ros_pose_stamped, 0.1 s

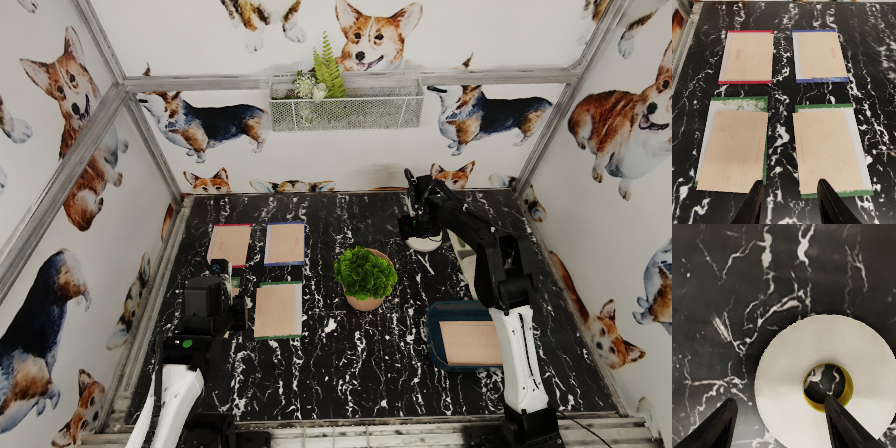R 551 -179 39, 40 5 -92, 13 -99 0, 66. L 271 295 159, 73 0 -68, 0 -100 0, 41. Camera -121 66 894, 64 -1 -77, -2 -100 -1
right_pose: {position: {x: 0.5512, y: -0.1793, z: 0.0391}, orientation: {x: -0.977, y: -0.065, z: -0.204, w: 0.011}}
right_gripper: {position: 0.0657}
left_pose: {position: {x: 0.2711, y: 0.2951, z: 0.1589}, orientation: {x: 0.917, y: -0.001, z: 0.400, w: 0.001}}
left_gripper: {position: 0.0405}

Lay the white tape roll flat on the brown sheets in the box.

right_pose: {position: {x: 0.5509, y: -0.1794, z: 0.0390}, orientation: {x: -0.977, y: -0.065, z: -0.204, w: 0.011}}
left_pose: {position: {x: 0.2672, y: 0.2978, z: 0.1550}, orientation: {x: 0.920, y: 0.006, z: 0.391, w: -0.003}}
left_gripper: {position: 0.0415}
